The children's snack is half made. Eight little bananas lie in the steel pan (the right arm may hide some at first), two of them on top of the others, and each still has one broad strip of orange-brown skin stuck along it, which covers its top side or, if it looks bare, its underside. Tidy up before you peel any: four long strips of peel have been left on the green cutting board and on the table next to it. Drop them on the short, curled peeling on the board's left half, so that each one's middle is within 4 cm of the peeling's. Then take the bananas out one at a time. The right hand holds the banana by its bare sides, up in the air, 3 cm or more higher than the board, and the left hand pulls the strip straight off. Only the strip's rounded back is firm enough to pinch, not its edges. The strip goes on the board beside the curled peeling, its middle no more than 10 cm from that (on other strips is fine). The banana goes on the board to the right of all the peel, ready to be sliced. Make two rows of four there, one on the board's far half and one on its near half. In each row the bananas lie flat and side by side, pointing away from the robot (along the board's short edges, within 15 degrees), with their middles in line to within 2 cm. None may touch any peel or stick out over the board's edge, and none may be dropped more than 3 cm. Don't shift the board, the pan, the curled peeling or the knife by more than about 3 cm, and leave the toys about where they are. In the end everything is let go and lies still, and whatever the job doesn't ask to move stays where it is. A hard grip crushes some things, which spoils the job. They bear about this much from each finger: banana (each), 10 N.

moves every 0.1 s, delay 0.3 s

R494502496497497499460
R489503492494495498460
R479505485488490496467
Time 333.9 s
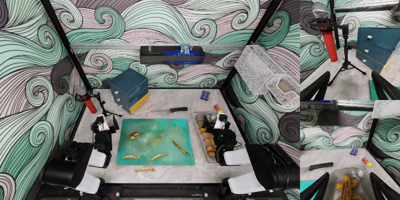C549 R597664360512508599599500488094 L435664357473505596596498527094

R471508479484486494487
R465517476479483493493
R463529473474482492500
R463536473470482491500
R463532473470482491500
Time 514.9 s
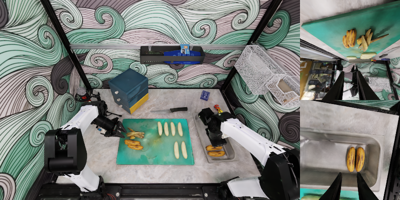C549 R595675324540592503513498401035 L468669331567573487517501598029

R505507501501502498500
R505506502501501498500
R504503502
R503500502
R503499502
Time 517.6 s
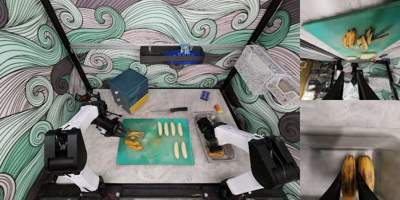C549 R601695323547588502508498400035 L468669331567573487517501598029

R496501501
R497501500
R497501500
R498501499500499501495
R498501499499500501495
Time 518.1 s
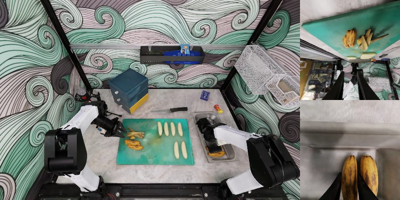C549 R600696324547588503508499400035 L468669331567573487517501598029

R498501499499500501495
R498500500500500501495
R498500500500500501495
R499499500500500501495
hold
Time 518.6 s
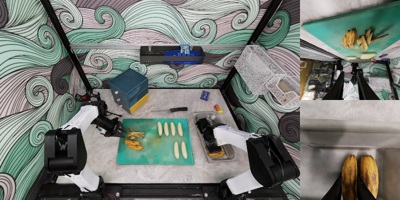C549 R600697324547588503508499400028 L468669331567573487517501598029

hold
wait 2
R499496500500500500495
R499492500500500500509
R499477500
R500463501
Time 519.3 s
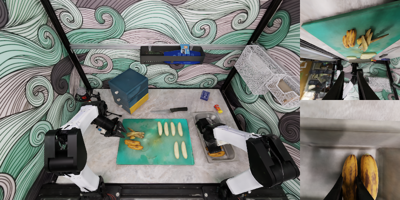C549 R600697324546589503508499400025 L468669331567573487517501598029

R500450503502498499500
R501447501501495497500
R502458496499494496500
R502465494498488493500
R502468495498483491500
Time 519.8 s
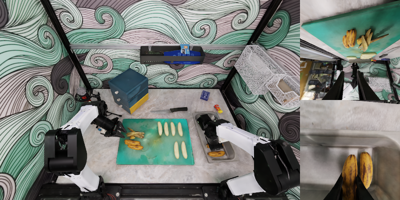C549 R599687325544590505509501400025 L468669331567573487517501598029

R499468499500477489500
R497467504502475487500
R494471507503474487500
R492474509503474486500
R491475510504474486500
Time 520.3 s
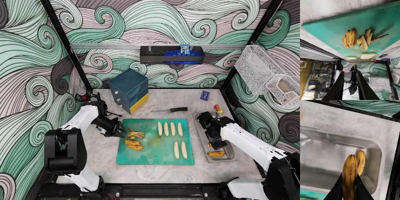C549 R595675324546588513529499404025 L468669331567573487517501598029

R490475511505474486500
R489476511506475487500
R488478511506475487500
R485483512506475487500
R483488513507475487500
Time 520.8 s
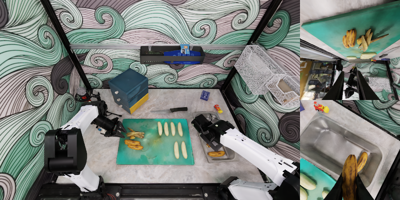C549 R589670325547583529557496418025 L468669331567573487517501598029

R481492513507475488500
R480494514507475488500
R478493515508475489500
R476492516509475489500
R475492516509475490500
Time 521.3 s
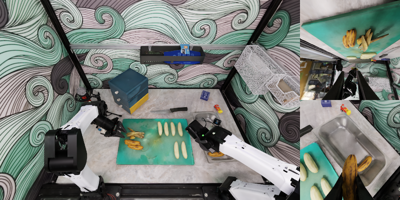C549 R580667326543578546582489444025 L468669331567573487517501598029

R474491516509475490500
R474491516510475491500
R473491516510475491500
R472490516510475492500 L510497502502503498500
R471489516510475492500 L520494503504506496500
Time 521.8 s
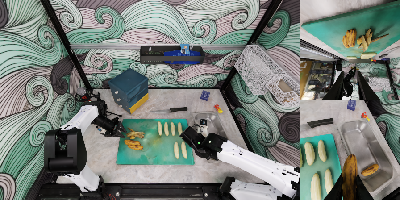C549 R571669327533573559594481471025 L468669331567573487517501598029

R472488516510477493500 L533491506506510494500
R473489515510479494500 L543488507507513492500
R476489514509482496500 L543488508507513491500
R476489513508482497500 L543490509506512490500
R475489512508482498500 L544491509506513489500
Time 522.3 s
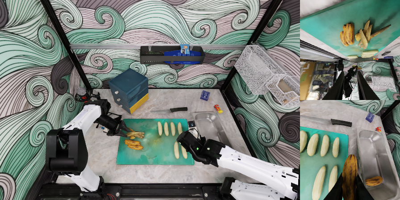C549 R561670329520569570596471501025 L473667332567573486524497597029

R474490511507482499500 L544491509506513490500
R473490510507482499500 L545490509507513489500
R473490509507481499500 L545490509507513489500
R474490509507482499500 L544491508506513489500
R474491508507481499500 L546491508507514489500
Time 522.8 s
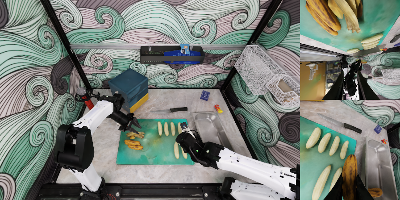C549 R555670331509566574591464522025 L490662335570568480541484590029

R474490508507481499500 L547492507507515489500
R474490507507482500500 L544492506506514490500
R475489507507483500500 L540496504506513490500
R476489507507484501500 L534500501505512491500
R478489507507485501500 L529503500504511492500
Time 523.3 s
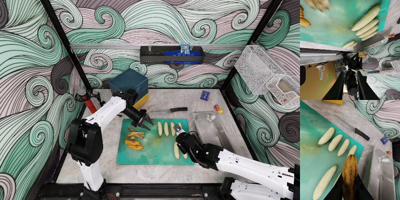C549 R548672331497566575581458541025 L506657337572564474555470578029

R481490507507488502500 L526504500503509492500
R483490507506490503500 L522504501503508493500
R485489507506492503500 L519503500502507494500
R487489508506493503500 L518503501502506494500
R487489508506494504500 L517504500501505495500
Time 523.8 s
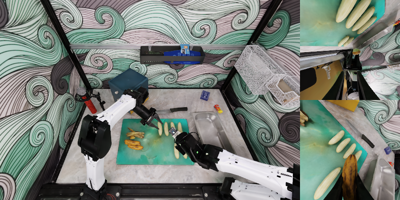C549 R543672331486566574570454554025 L517657338573561468562461568029

R488490508506495504500 L515505499501505495500
R488491507506495504500 L516505500501505495500
R489491507506496504500 L515505501501505495500
R491490508505497504500 L512504501501504495500
R492490508505498504500 L509504500500503496500
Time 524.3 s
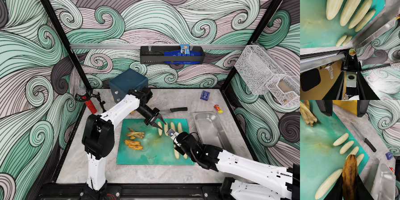C549 R541672331481566573565453560025 L522657337573559466565457563029

R492489508505499505500 L507504500499502497500
R493489509505500505500 L507504500499502497500
R494490508505500505500 L507504500499501497500
R495492507504501504500 L506504500499501497500
R496495504503500503500 L504502500
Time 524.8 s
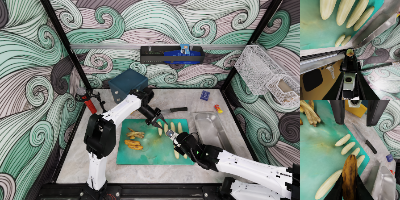C549 R539672331478565572562452562025 L524657338573559465566455561029

R498497502 L502502500
L500503499
L499502499
L499502499
L499502499
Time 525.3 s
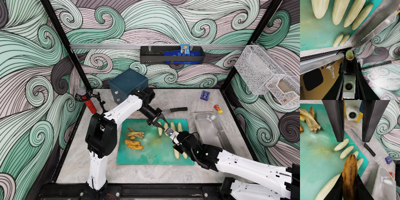C549 R538670333475562575564453560025 L525657338574556464565453560029

L499502499
L499501499
hold
hold
hold
L505504496499500501500
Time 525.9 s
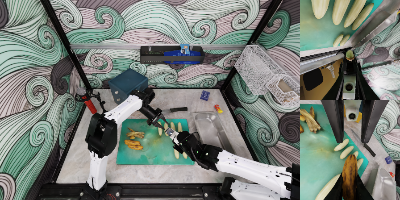C549 R538670333475561575564453560025 L525658338574556464565453560029

L510507492498500501500
L517511489497500501500
L519510490497499501500
L518508493
L513505498
L511503500
L510501501
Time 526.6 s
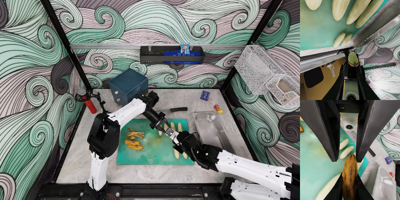C549 R538670333475561575564453560025 L531662333573556460567457561029

L509501501
L506499501
L503497502
L501497503
L501496503
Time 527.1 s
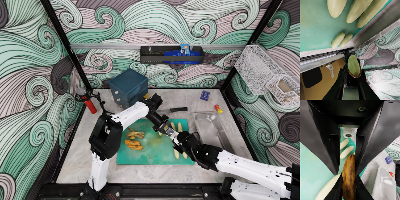C549 R538670333475562575564453560025 L534665331573556460566458562029

L501496503
L501496502
L501496502501499500495
L500496502501499500495
L500496501501500500495
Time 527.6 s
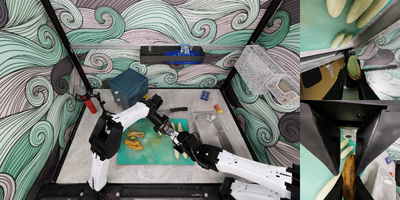C549 R538670333475562575564453560025 L534665331573555460566458562029

L500496501501500500495
L500496501501500500495
L500496501501500500495
L499497501501500500495
L499497500500500500495
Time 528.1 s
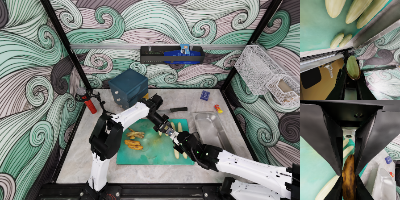C549 R538670333476562575564452560025 L534665332573555461565458563021

L499498500
L499498500
hold
hold
L499498499500500500495
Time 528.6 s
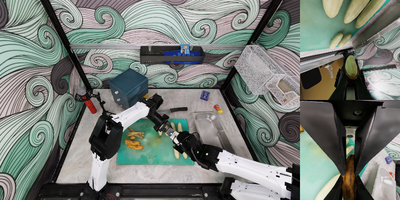C549 R538670333475562575564453560025 L535664332574555461565457562015

L499498498500500500495
L499495497500500500495
L499493495500500500509
L498492495
L498492495
